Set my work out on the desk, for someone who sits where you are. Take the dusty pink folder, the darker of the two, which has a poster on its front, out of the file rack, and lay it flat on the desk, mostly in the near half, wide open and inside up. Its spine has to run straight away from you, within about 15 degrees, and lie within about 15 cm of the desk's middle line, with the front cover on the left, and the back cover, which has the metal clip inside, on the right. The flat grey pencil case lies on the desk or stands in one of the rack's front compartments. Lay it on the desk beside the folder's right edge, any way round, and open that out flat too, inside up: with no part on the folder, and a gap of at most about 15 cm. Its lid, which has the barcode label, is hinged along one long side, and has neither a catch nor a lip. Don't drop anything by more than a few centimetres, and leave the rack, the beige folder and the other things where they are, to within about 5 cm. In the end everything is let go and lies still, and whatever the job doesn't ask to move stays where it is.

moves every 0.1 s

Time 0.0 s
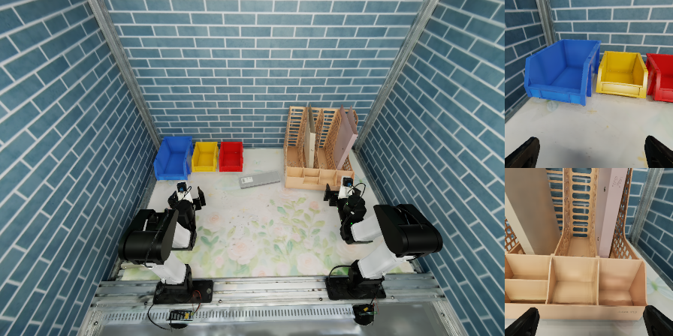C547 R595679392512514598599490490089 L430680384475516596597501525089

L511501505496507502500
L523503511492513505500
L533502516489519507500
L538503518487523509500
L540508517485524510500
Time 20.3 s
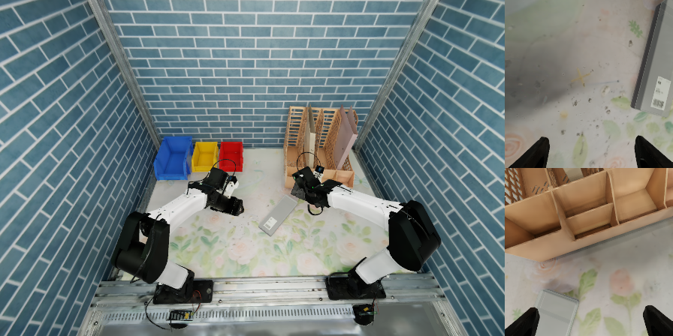C547 R561681383518576562592508463089 L482687365542587525587469462072

R487506484485507504500 L469508480486500493495
R482505485484507505500 L460508481484498492500
R487504486486506504500 L469507482486500493500
R488504484486507504500 L472505480487501492495
R487504483484507504500 L472503482487501491495
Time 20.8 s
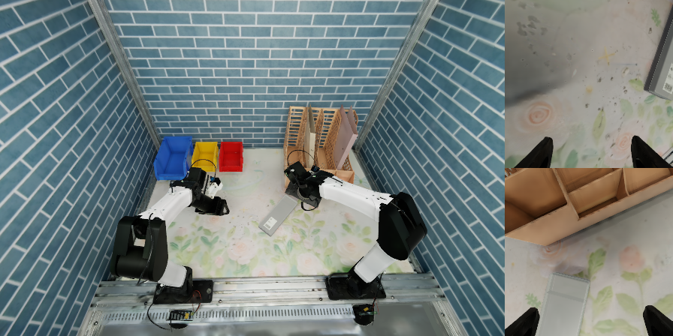C547 R554682380516586548588509454089 L466687361546587518587459473065

R482504483483507504500 L465501485486499490495
R487504485486505503500 L474501488488500491500
R488504483485506503500 L476502486487501490494
R488504481484506503500 L474502483486500489495
R483503483483507504500 L466501485485498488500
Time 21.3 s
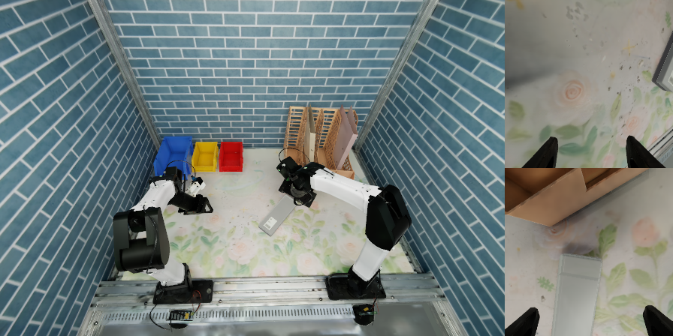C547 R546682379511593534585510448089 L450686361550585513586452484057

R487503484485505502500 L476501485487499489500
R488503482484505502500 L479500484487500488495
R489503481484505502500 L481499483487500488495
R488502482485505502500 L478499486487498487500
R490503482486505501500 L481499486488498488500
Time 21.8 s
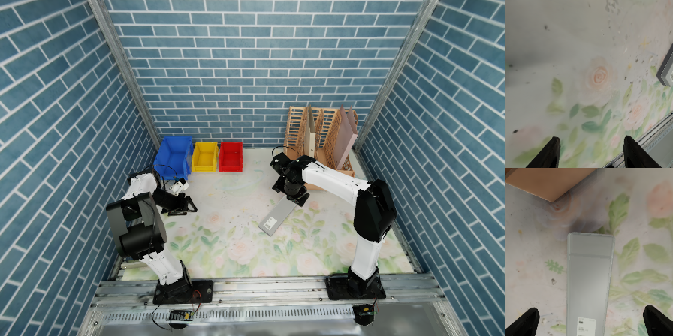C547 R538683376505598521581508442089 L436685360555583508584446494053

R493503483487504500500 L489500485489499488500
R493502484487504500500 L496499486490500489500
R493502484488504500500 L500500487491500490500
R494502485488503500500 L502501489492500491500
R495502484489503500500 L502501490492499491500
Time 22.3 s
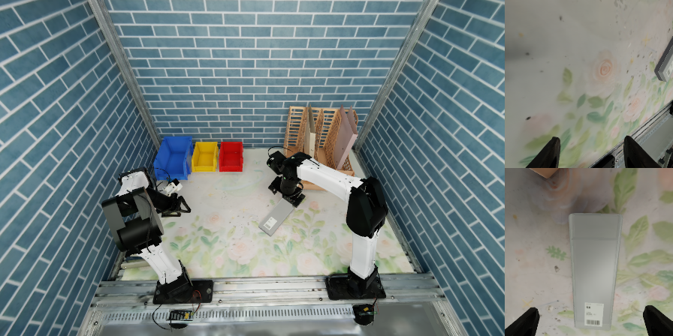C547 R534683374501599511578506438089 L432684358558581505582442497053

R496502485489503499500 L501502490492499491500
R496501486489503499500 L501502491492499492500
R495501486489503499500 L501502491493499492500
R498501486491502498500 L503502491493499492500
R501502486492501497500 L504502490493499492500
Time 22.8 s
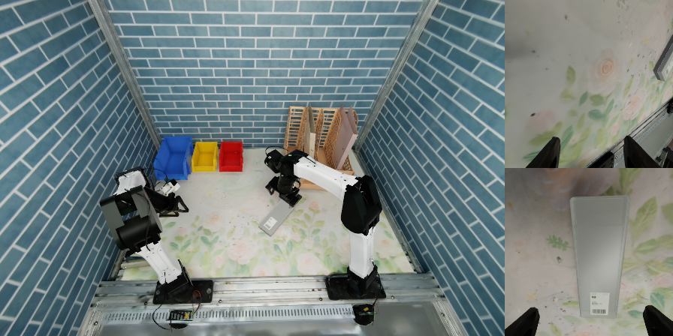C547 R530683373497600504576505435089 L430684358559581504581441498053

R504501488494501497500 L506503491493499492500
R505501489494500496500 L506503491493500493500
R505501491495500496500 L506503492494500493500
R505501491495500496500 L506503492494499493500
R505501492496500496500 L505502493495499494500
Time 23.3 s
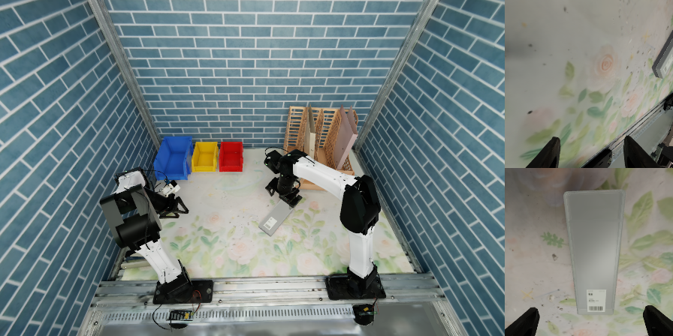C547 R531683372498600501576502435089 L430685357561579502579439500053

R504501493497500497500 L505500495497499495500
R503500496 L505499497498500496500
R502500499 L504500498
L502500499
hold
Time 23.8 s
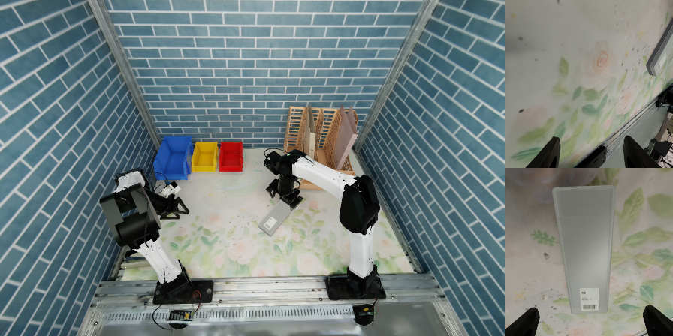C547 R531684370500600499576499435089 L431684356564577500577436502053

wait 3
R498511501
R497522500
R496532499
R495538497
R495528500
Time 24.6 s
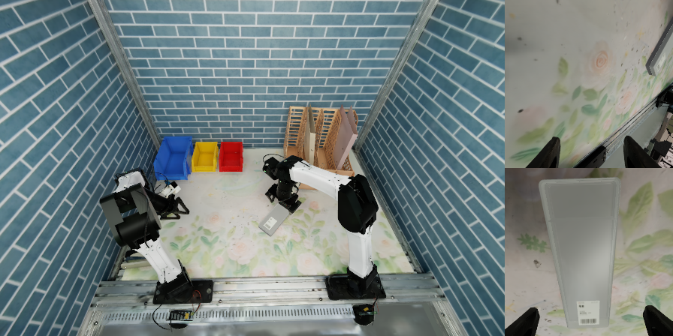C547 R531692369502600497576497435089 L431684356564577500576436502053

R495524502
R496520503
R498521501
R499519500
R499517500
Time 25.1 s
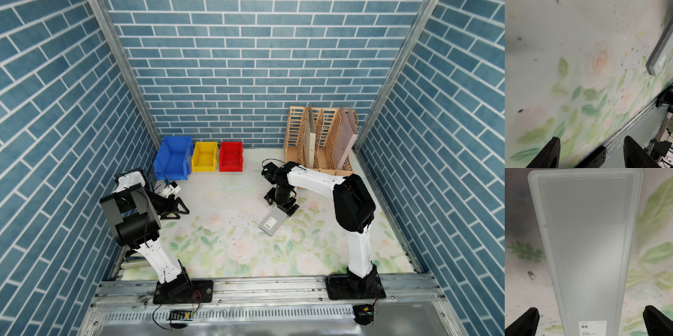C547 R530698370501600499576499435089 L431684356564576500576436502053

R499515499
R500515499
R501515498
R500515498
R501514498
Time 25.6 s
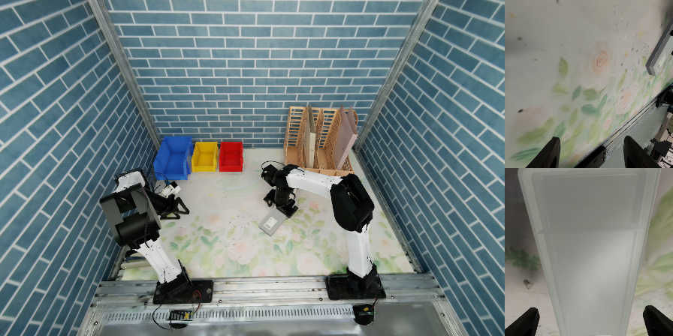C547 R530701370500600499576499435089 L431684356564576500576436502053

R501511498
R501509497
R501507497
R501507497
R502506497
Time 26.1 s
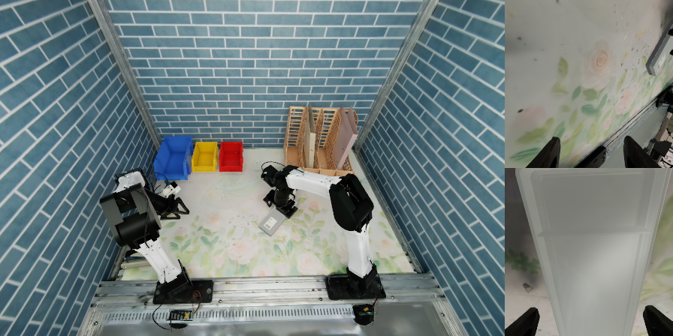C547 R530703370500600500576500435089 L431684356564576500576436502053

R502506496
R502505497
R501503498
hold
R500503500
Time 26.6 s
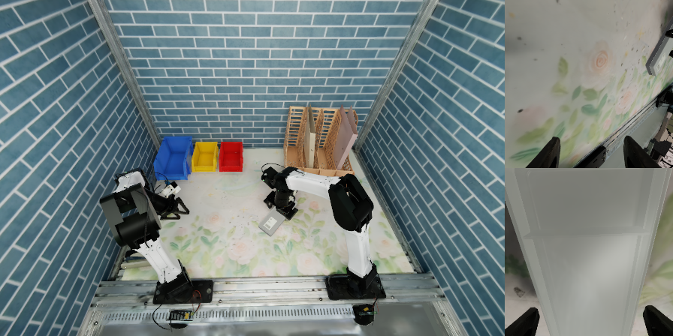C547 R530704369500600499576499435089 L431684356564576500576436502053

R500506500
R500506500
R500508500
R500508500
R500507500
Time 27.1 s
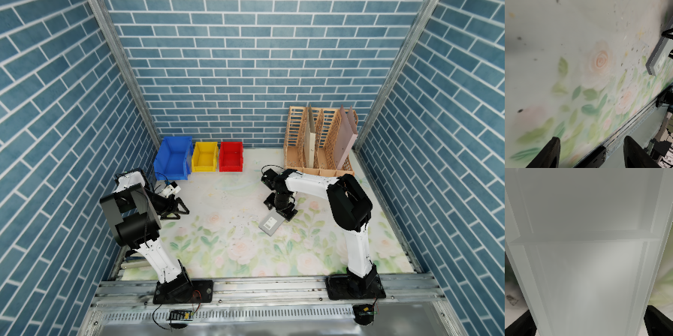C547 R530707369501600499576499435089 L431684356564576500576436502053

R500507501
R499508501
R500507501
R500500500
hold
R500499500
R500498500
R500498500
R500499500500500500495
R500499500500500500495
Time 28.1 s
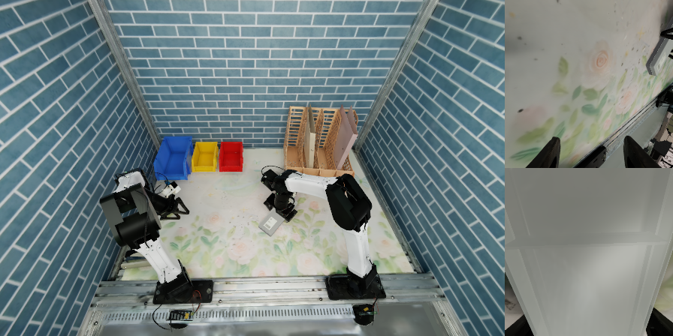C547 R530708369501600499576499435086 L431684356564577500577436502053

R500498500500500500490
R501499500500500500490
R501499500500500500490
R500499499500500500490
R501499499500500500490
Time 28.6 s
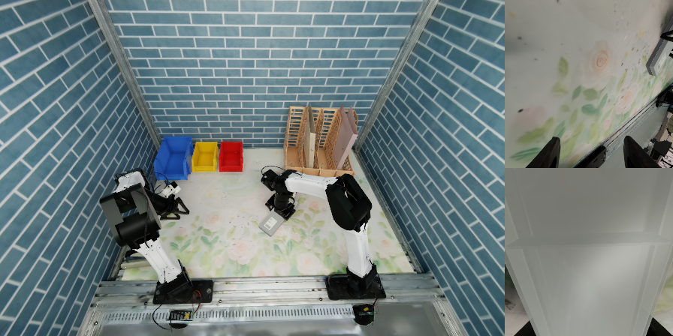C547 R530708369501600499576499435069 L431684356564577500577436502053

R501499500500500500490
R501499500500500500495
R501499500500500500495
R500499500500500500495
R500499500500500500505
R508482498500498500500
R515465497500497500500
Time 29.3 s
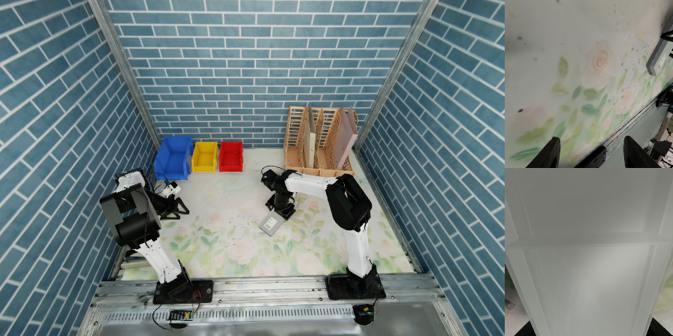C547 R530708369501600499576499435069 L431684356564577500577436502053

R529465495500493500500
R538468495501490501500
R546478494501488501500
R535488495500490500500
R532491495501488501500
